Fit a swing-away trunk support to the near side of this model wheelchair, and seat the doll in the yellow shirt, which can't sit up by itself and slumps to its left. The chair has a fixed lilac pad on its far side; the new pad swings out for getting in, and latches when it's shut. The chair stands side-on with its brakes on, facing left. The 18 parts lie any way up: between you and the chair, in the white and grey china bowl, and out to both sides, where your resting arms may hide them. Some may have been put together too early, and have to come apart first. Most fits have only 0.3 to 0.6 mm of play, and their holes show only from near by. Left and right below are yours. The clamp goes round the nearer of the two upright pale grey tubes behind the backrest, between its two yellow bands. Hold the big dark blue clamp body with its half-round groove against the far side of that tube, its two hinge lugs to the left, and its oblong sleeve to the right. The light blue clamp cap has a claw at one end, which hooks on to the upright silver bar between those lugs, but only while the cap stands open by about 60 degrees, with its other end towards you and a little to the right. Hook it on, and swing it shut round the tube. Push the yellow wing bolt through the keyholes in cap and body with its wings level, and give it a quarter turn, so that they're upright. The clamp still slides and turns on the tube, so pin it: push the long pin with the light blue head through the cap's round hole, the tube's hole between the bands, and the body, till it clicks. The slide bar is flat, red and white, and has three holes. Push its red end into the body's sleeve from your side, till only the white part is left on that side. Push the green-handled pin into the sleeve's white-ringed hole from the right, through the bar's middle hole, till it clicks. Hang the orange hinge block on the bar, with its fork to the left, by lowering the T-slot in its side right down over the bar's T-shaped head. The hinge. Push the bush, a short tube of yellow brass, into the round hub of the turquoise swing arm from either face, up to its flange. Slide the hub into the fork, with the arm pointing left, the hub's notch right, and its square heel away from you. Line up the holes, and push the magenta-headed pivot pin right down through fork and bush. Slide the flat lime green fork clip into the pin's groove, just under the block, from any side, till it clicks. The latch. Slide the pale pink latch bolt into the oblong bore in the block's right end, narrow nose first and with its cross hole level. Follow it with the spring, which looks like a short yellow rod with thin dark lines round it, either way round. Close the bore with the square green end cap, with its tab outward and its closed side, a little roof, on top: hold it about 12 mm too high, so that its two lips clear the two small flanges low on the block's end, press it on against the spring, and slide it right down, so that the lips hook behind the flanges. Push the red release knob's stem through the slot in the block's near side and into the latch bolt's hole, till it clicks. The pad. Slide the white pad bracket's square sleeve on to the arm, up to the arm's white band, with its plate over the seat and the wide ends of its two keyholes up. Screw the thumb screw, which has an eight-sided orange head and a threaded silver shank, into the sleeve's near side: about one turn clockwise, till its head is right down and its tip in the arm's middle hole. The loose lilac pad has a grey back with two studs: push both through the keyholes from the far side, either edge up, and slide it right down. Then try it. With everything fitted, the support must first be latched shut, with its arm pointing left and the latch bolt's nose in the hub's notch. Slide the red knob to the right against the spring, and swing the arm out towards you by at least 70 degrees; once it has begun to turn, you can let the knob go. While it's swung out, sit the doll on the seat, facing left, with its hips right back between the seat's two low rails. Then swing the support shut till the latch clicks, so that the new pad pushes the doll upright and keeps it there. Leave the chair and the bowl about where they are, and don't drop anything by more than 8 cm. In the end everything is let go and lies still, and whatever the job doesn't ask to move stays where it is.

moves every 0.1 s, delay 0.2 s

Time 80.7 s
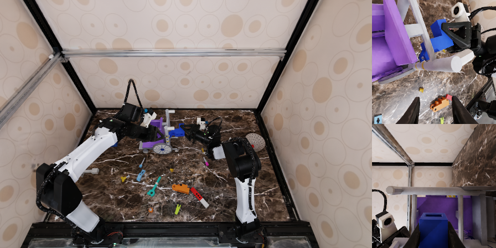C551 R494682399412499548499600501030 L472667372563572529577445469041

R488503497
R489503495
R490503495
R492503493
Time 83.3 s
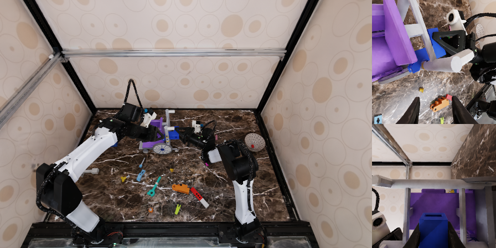C551 R488683394414500550500600501030 L472667372563572529577445469041

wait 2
R501499502
R502500503
R502498503
R502497503
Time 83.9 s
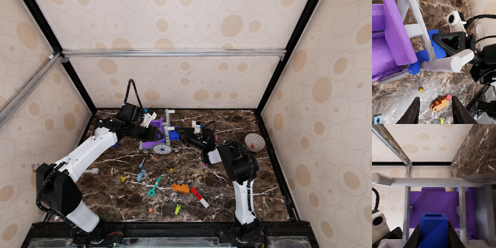C551 R488683394414500550500600500030 L472667372563572529577445469041

R502497503
R502497503
R502498503
R501498502
R501498501
R500499501
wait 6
L492511494497501506500
L484521488493502513500
L470539476487503523495
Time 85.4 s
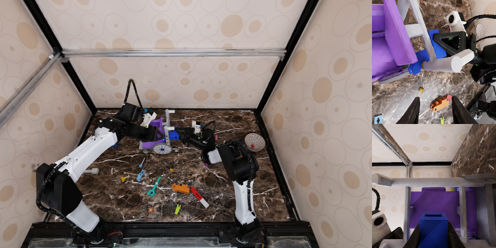C551 R488683394413500550499600500030 L472667372562573529578445469041

L460552466482505531495
L449561456478506538491
L443564450476508542494
L442558448476509541500
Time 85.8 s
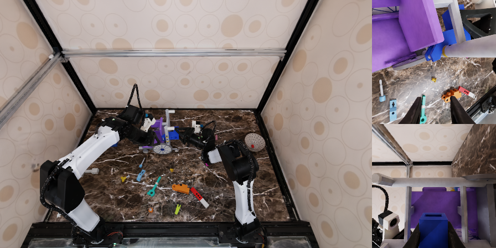C551 R488683394413500550499600500030 L463679366544588518588461473034

L443553447477510539500
L452547453480509531500
L461543460484508524500
L473535471489506516500
